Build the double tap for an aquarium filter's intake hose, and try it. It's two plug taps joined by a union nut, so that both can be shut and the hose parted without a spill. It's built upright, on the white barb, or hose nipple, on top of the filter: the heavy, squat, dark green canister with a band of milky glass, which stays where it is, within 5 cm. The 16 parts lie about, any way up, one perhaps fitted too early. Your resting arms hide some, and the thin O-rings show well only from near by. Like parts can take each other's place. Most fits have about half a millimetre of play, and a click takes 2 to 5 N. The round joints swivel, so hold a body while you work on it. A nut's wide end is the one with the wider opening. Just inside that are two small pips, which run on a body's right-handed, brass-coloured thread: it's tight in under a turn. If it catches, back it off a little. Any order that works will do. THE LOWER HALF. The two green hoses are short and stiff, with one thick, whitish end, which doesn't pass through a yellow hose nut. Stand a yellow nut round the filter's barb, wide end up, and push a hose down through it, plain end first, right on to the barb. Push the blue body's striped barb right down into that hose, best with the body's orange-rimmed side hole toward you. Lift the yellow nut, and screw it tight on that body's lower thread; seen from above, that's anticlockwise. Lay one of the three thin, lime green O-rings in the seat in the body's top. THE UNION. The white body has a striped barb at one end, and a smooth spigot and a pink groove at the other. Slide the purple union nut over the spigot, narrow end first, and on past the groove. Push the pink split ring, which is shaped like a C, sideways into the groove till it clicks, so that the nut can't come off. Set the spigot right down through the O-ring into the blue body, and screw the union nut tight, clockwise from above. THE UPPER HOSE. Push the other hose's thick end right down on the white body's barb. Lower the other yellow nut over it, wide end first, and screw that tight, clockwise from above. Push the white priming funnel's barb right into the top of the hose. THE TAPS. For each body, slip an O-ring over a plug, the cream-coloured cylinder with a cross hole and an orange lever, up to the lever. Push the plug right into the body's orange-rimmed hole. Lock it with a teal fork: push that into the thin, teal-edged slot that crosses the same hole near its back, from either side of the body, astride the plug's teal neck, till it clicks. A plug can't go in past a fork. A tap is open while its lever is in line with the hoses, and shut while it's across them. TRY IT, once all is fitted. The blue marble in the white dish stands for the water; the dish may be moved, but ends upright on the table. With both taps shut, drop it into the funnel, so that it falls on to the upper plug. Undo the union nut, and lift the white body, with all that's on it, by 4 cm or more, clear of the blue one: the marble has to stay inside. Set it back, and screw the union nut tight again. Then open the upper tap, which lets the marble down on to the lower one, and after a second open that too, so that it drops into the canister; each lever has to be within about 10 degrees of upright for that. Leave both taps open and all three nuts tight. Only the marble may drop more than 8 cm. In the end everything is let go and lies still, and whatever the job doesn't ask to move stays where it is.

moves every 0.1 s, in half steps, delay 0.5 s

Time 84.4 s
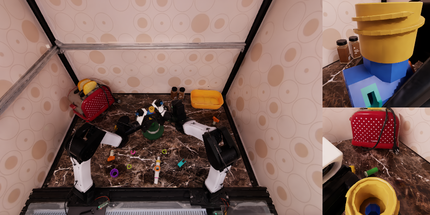C550 R484672384413527541543501590031 L489682384580504559560499420036

L499590502494498506490
L499588502490498511534
L499588502487498514534
L499590502481498517522
L500596500477500517500
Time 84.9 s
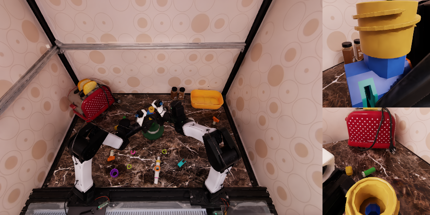C550 R484672384415527544546500589031 L488682384578498563563500422035

L501606498474500520500
L503610497474500520500
L503602497474500519500
L501584496477500517500
R497502490498490499490 L505562485480516514500
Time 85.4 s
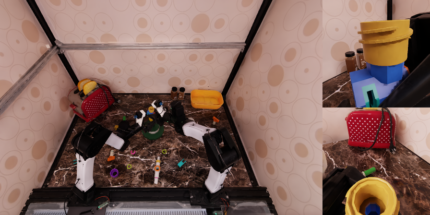C550 R484672384415528544546500589031 L488679385577490564564503423068

R496504480496474499490 L511544474485532512500
R497506478496460499490 L512534472488546509500
R493508470494448500490 L508524477492554506500
R496508469493442502490 L504514482495556502500
R499510468492442499490 L505508480495558502500
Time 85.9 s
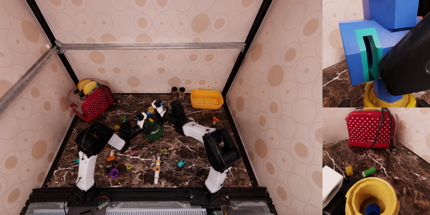C550 R484672384415528544546500589031 L488689385577500564564502423068

R501510466491442501490 L506510477495560502500
R504512463489444500490 L505510474495560502500
R508512460489446500490 L502512475493560502500
R510512459485446499490 L498514474492560504500
R509508467487452500490 L496510480493554502500
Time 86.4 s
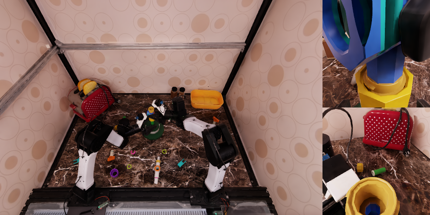C550 R483672383407528525525499597031 L489693384589504545545500411068

R509506475487460500490 L495508483493548502500
R507504479490470499490 L495510485493538502500
R505504485495480496490 L495510490493528502500
R503504492498486495490 L494508492493520502500
R503504499500490494490 L494506498495516502500
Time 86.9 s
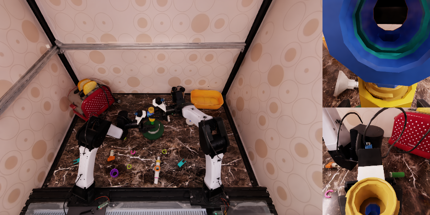C550 R483672381404528493492499600031 L490692383599503514514502401068

R500504506501492492490 L493504502495514502500
R501504504503496492490 L493504502496510501500
R501504504503498491490 L492508499493508502500
R501504504505500491490 L492510497491506501500
R499504504503500491490 L492508497493506502500
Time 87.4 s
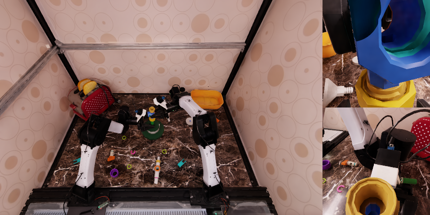C550 R484672381406525476475500597031 L490692382600503497497503400068

R500504506503502491490 L492506499494504500500
R500504506503502491490 L494504500496504501500
R500504506501502490490 L496504501
R500504506501502490490
R500504506501502490490
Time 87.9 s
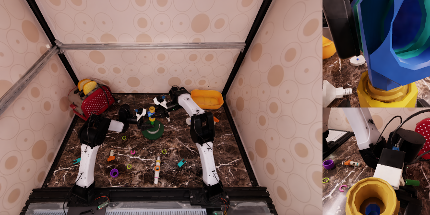C550 R484672381407524472471500596031 L490692383600504493493503400068

R500504506501502490490
R500504506501502490490
R500504506501502490490
R498504506501502490490
R500504506501502490490
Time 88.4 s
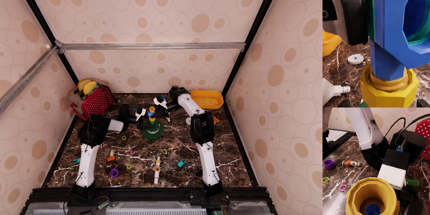C550 R484672381407524472471500596031 L489693383600504491491500400068

R500504506501502490490 L500500500500498500460
R500504506501502490490 L500500500500498500460
R500504506501502490490 L500500500500498500477
R500504506501502490490
R498504506501502490490
R500504506501502490490
R500504506501502490490
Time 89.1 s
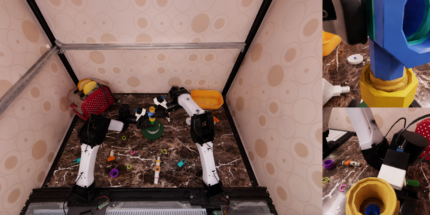C550 R484672381407524472471500596031 L489693383599504491491500400040

R500504506501502490490
R500504506501502490490
R500504506501502490490 L501488498496500501500
R500504506501502490490 L501474498493500502500
R499504508501502490490 L501456498
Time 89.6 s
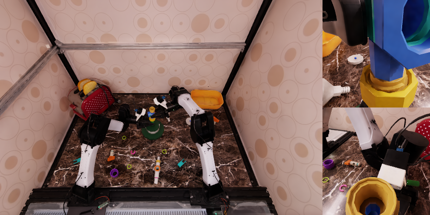C550 R484672381407524472471500596031 L489692383600504491491501400027

R500504506501502490490 L501438498
R500504506501502490490 L501422498504500499500
R500504506501502490490 L500414500510502497500
R500504506501502490490 L502424501514502496500
R498504506501502490490 L504422501520502492500
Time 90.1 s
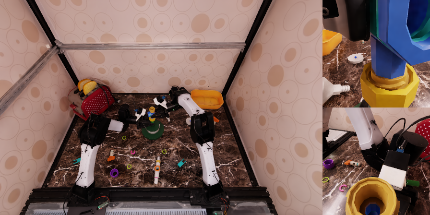C550 R484672381407524472471500596031 L489693383600504491491497400027

R495502521505510491490 L506420508522494493500
R491500533509518493490 L506418513524486491500
R489500532512518491490 L508418513524486491500
R486498533513524488490 L505416515524480491500
R486494535511530487490 L505416517526472492500
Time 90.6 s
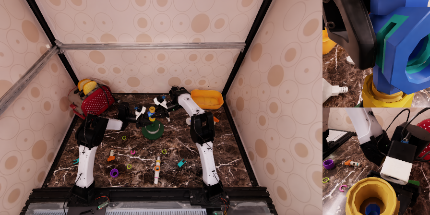C550 R484672381407524472471500596031 L489689382599505492492494401027

R486496527511532487490 L504418512524470491500
R488498523507532487490 L507420509524474491500
R490498522502530488490 L509420510524480491500
R492498518500524489490 L509424505524486491500
R493500513497520490490 L510430501522488493500
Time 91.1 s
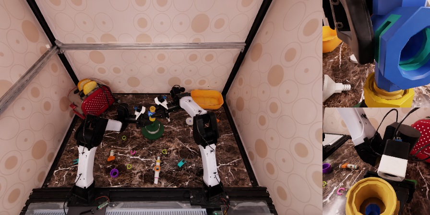C550 R485672382405521478477501597031 L488689383600506498499492400027

R495502509496518492490 L511434498520490492500
R495502507496516492490 L511436498519494494500
R495502507494514492490 L511436498520498492500
R495502507494510494490 L513436500522500493500
R495502507494510494490 L513436498522500493500
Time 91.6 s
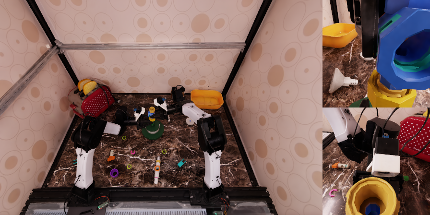C550 R484672381404525490489499599031 L487689383599508512513492401027

R495502507494510494490 L513436498522500493500
R495502507496508492490 L511436498522500493500
R495502507496508492490 L511436498522500493500
R496502505496508492490 L511436498519502494500
R496502505496508492490 L511438500519502494500
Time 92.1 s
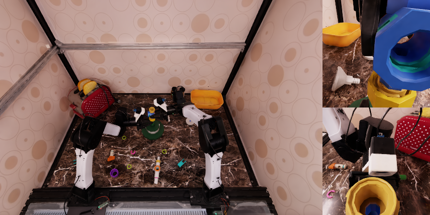C550 R484672381403525493492498600031 L487690383599508515516491402027

R496502505496508492490 L511440500520502492500
R496502505496508492490 L510440501522504493500
R496502505496508492490 L510442501522504493500
R496502505496508492490 L510442501522504493500
R496502505496508492490 L510442501522504491500
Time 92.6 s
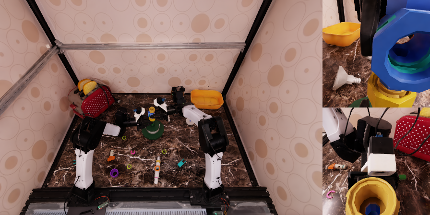C550 R484672382403525493492499600031 L487689383598509517517491402027

R496502505496508492490 L508444501522504491500
R494502504496508492490 L508444501522504491500
R494502504496508492490 L508444501522504491500
R496502505496508492490 L510444501522504491500
R496502505496508492490 L508444501522504491500
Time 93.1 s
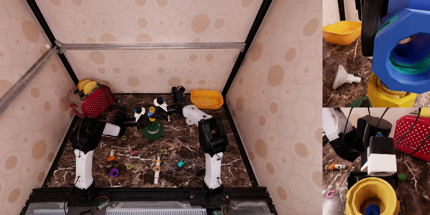C550 R484672382403525493493499600031 L487689383598510517518490402027

R494502504496508492490 L508444501522504491500
R494502504496508492490 L508444501522504491500
R494502504496508492490 L508444501522504491500
R494502504498506493490 L508446501522504493500
R494502504498506493490 L508446501522504493500
R500500500500500500490 L500500500500500500500
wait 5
L500500500
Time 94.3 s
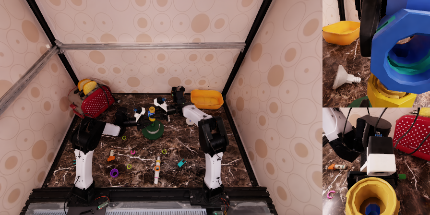C550 R484672382403525493493499600031 L487689383598510517518490402027

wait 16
R499500502
R500500500500500500490
hold
hold
hold
hold
hold
L500500500500500500531
L500500500500500500531
L501500496500502500517
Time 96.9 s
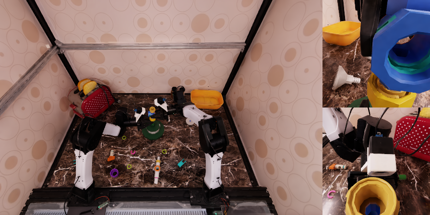C550 R485672381403524493492499600031 L488689383598510517518491402027

R499500504 L492552497478498509500
R499500504 L484614503456494516500
R499500504 L486630504450494521500
R499500504 L489624502451494519500
R499500504 L489602502458494517500
R499500504 L467576497470498513500
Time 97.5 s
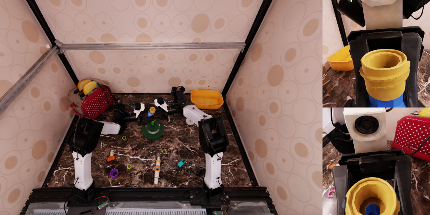C550 R485672381403524492492499600031 L490673383599498515515510402057

R499500504 L452554492480500510500
R499500504 L445542487487502506500
R499498504 L465530484490506505500
R499500504 L477522481490508503500
R499500504 L483518483492506504500
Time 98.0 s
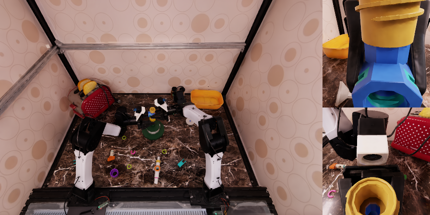C550 R485672381403524492492498600031 L489684382599504516516499401057

R499500504 L478520484490504503500
R499498504 L477518488490504503500
R499500504 L482514490490504503500
R499500504 L484512490491504501500
R499500504 L485514488489504502500
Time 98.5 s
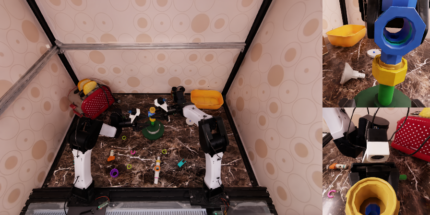C550 R485672381403524492492498600031 L480690382598507518518496402057

R499500504 L485514488489504502500
R499500504 L489512488490504503500
R499500504 L494512487490504503500
R499498504 L498510487489506502500
R499500504 L500508487489506500500
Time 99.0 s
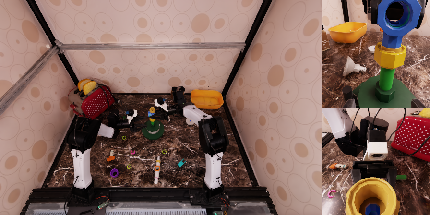C550 R485672381403524492492498600031 L476692382598508519519496402057

R499500504 L500506489489504500500
R499500504 L501506490489504500500
R499500504 L501506492489504500500
R499500504 L500506494491502501500
R499498504 L499502496493502502500
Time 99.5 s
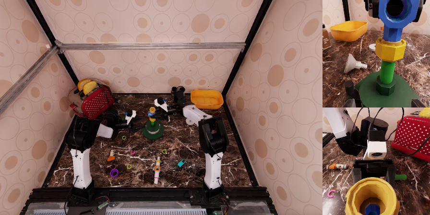C550 R485672381403524492492498600031 L474692382598508519519496402057

R499500504
R499500504
R499500504 L499492502
R499500504 L501490503
R499500504 L501488503
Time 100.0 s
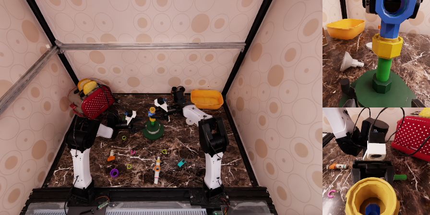C550 R485672381403524492492498600031 L474694381598509517518492402057

R499500504 L501488503
R499500504 L501490503
R499500504 L501494503
R499498504
R499500504
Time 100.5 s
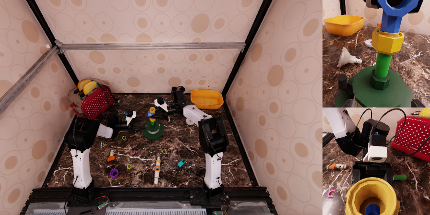C550 R485672381403524492492498600031 L474695380598510516517489402057

R499500504
R499500504 L496494486503506497500
R499500504 L493488470505514498500
R499500504 L490484461506520496500
R499498504 L489482454504522495500
R499500504 L494486458502524494500
R499500504 L500490464499526496500
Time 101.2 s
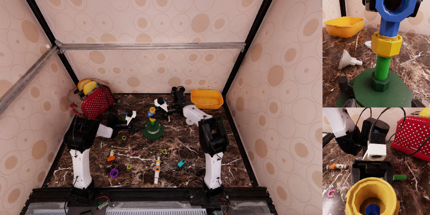C550 R485672381403524492492498600031 L474694380598510516517491402057

R499500504 L515486486499526497500
R499500504 L528476512501524496500
R499500504 L540470531501518496500
R499500504 L546486533496514499500
R499500504 L538514520487510502500
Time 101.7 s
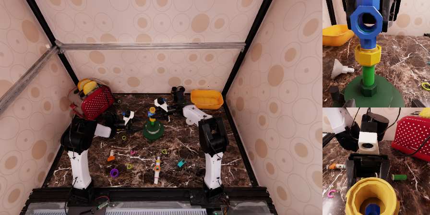C550 R485672381403524492492498600031 L473689375600506506506496400057

R499500504 L539530516482504502500
R499500504 L538534513482500502500
R499500504 L539530516487498502500
R499500504 L540526514490498503500
R499500504 L535524510493498502500
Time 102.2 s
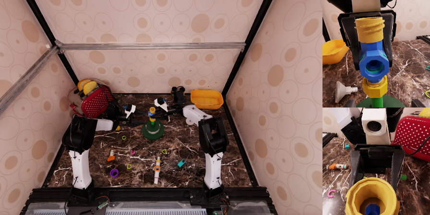C550 R485672381403524492492498600031 L478679380600502496495507400057

R499500504 L531528509490498503500
R499498504 L528534505489496502500
R499498504 L526536505489498502500
R499500504 L527534503490498503500
R499498504 L527534503490500503500
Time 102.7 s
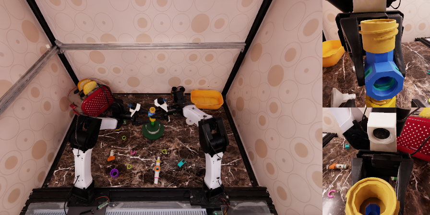C550 R485672381403524492492498600031 L484678382600502493493505400057

R499498504 L522532503490498503500
R499500504 L517532506490498503500
R499498504 L513534507490498503500
R499498504 L510534508490498503500
R499498504 L510534508490498503500
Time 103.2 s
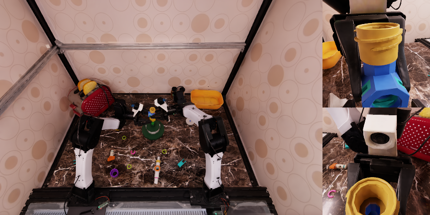C550 R485672381403524492492498600031 L488679381600502492492504400057

R499500504 L510532508490498503500
R499498504 L509528505490498503500
R499500504 L506516502495498502500
R499500504 L502504501
R499500504
R499500504
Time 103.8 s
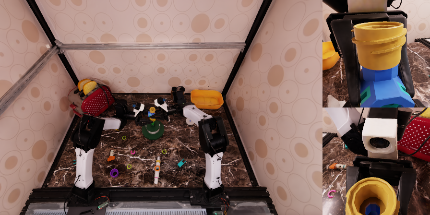C550 R485672381403524492492498600031 L489680381600503492492503400057

R499498504
R499500504
R499498504
R499500504
R499500504
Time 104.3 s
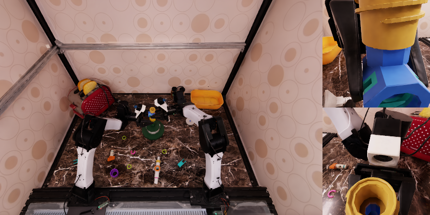C550 R485672381403524492492498600031 L490683382600503493493500400057

R499500504 L500496500501500498469
R499498504 L500496500501500498469
R499498504 L500496500503500499483
R499500504 L500498500503500499492
R499498504 L500498500503500499492
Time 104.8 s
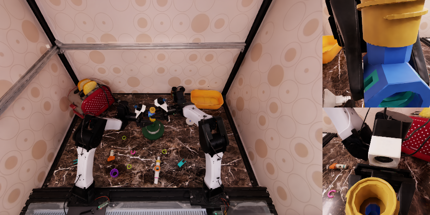C550 R485672381403524492492498600031 L490683382600504493493499400057

R499500504 L500498500503500499492
R499500504
R499500504
R496498518496514494490 L498496512503486499490
R491496531494526492490 L497494522505472498490
R492490535496542494490 L495492526505458498490
R493484538501554498490 L493488525503448499490
R496484537500562500490 L493490527498442499490
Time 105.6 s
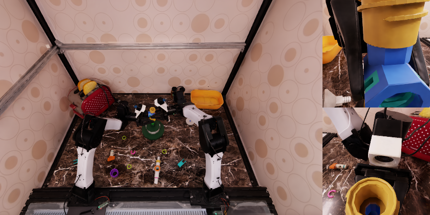C550 R485672381403524492492498600031 L490683382600504493493499400035

R500486536497564501490 L490490528496438499490
R502486537497564503490 L488490528496438499490
R505488535497564503490 L486492527498438499490
R507488534496564505490 L486492529498438499490
R510488531496564505490 L482492528499438497490
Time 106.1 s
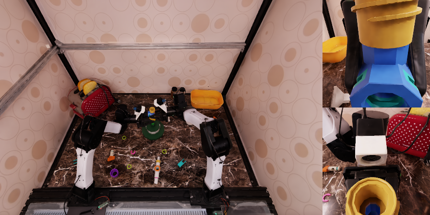C550 R484672382404526508508499600031 L489683382599502511511502401035

R510490527498562506490 L483490524500438500490
R509490522498562506490 L482490521500440500490
R504492514497548503490 L490494511499454502490
R499496504495536502490 L495498502499466504490
R499496504494526504490 L497506503500474500490
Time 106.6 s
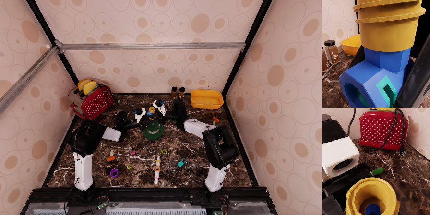C550 R484672383411526538539500592031 L489683383591502541541499409035

R500496506494522504490 L497514503503480499490
R500496506492518504490 L497530503501484498490
R500496506492518506490 L497546503498486499490
R500496506492516506490 L497564503495486502490
R502496507491516507490 L499584504488488509490
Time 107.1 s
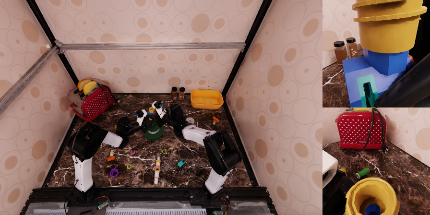C550 R484672383420526554556499583031 L489683384582502557557501418035

R502496507491516507490 L499584504485488512490
R502496507491516507490 L499582504482488515534
R502496507489516507490 L499584504479488518534
R501496504492512506490 L497576503480490516522
R497496501497506503490 L492550504487494512500
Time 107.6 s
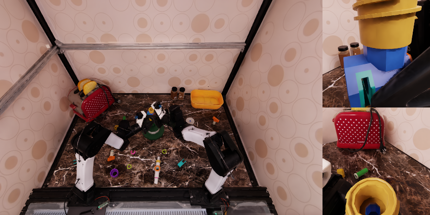C550 R484672383421526556557497582031 L489683383580494559559502420036

R497496501 L493538502490496509500
R496496499 L494534500490498509500
R496496499 L496526499494498506500
R496496499 L498512499
R493498491497488501490 L505506491499516502500
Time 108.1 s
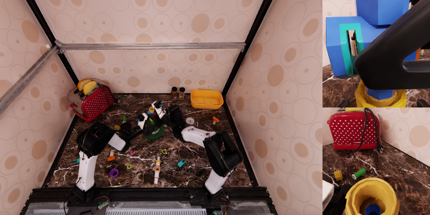C550 R485672384424527559562501579031 L489689384578498563563500422068

R488502481496472501490 L511504481499532502500
R489502477496458501490 L512500477499546502500
R485504471496444501490 L508496482500554500500
R485504469496440501490 L510488484501558498500
R488506468496438501490 L510488482503560499500
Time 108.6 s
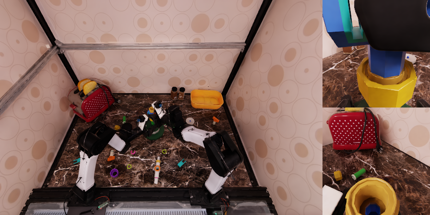C550 R485672384424527559562501579031 L489694384577504564564500423068

R490506467496440501490 L510492478501562498500
R492508468494440500490 L508492477501562498500
R497510467493442502490 L503494478501560498500
R499510466491442501490 L502494477498560499500
R500508470493446502490 L500492481501556498500
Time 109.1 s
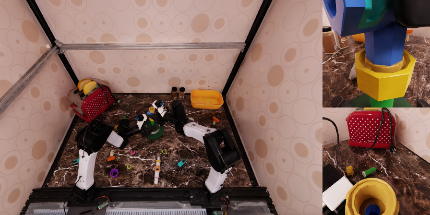C550 R484672383412527538540501592031 L489695383591506542542498409068

R499504478493452502490 L498490487501550498500
R500504481493464502490 L498492489501538498500
R500504487496476501490 L497494490500530500500
R499502496500484500490 L498492495500522500500
R499500504498488499490 L497490503503518499500
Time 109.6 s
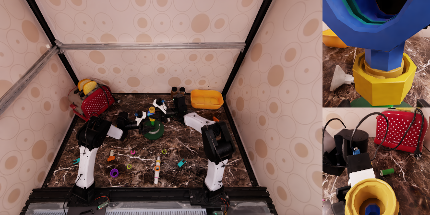C550 R484672382404528508508501600031 L489694382599505511511499401068

R498500506498492499490 L494490504503514499500
R498502506 L495492502501510498500
R499502504 L494494500501508498500
R498502506 L496492499501508498500
R499502508 L496492501501506498500
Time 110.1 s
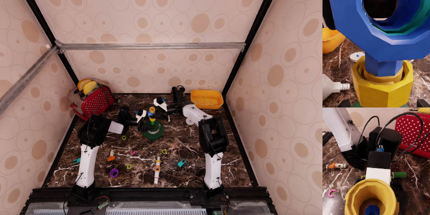C550 R484672382404527492492501600031 L490694382600504496496499400068

R497502508 L497490503
R497502508 L497490503
R499502508 L497494501
R499502508
R497502508
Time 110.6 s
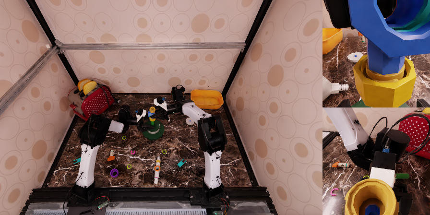C550 R485672381404526489489500599031 L490694382600504493493499400068

R497502508
R499502508
R497502508
R497502508
R497502508 L500500500500500500460
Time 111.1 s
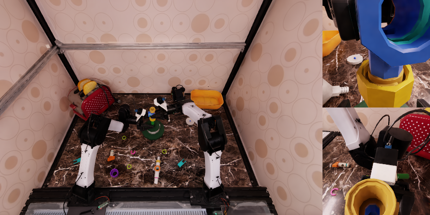C550 R485672381404526489489500599031 L489693382600504491491501400068

R497500508 L500500500500500500460
R499502508 L500500500500500500477
R499502508
R497502508
R497502508
R497502508
R499502508
